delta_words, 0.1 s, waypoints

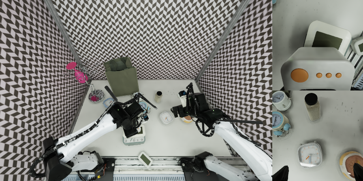R 272 603 336, -20 78 60, 95 1 30, 92. L -33 628 209, 17 98 8, 36 1 -93, 61. Camera 794, -1 78 63, 100 1 0

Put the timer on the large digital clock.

R right 0 ccw 1 open 1 L right 5 down 13 away 1 cw 1 tipright 1 close 13
